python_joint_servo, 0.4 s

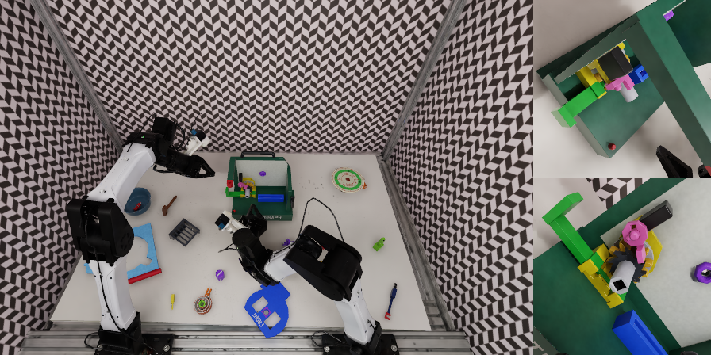R joints 55 117 49 53 48 -42, 371 7 101, 98 10 -19, 21 -57 79, 54. L joints -7 119 116 -63 42 13, 457 133 207, 19 -70 -69, -54 -66 52, 20. Camera -109 -52 870, 64 0 -77, 0 -100 0
right.servo_j([0.957, 2.047, 0.858, 0.930, 0.839, -0.741])
right.gripper.move(0.054)
left.servo_j([-0.129, 2.083, 2.018, -1.107, 0.730, 0.219])
left.gripper.move(0.020)

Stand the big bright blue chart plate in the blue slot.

right.servo_j([0.997, 1.685, 0.738, 0.379, 0.612, -0.716])
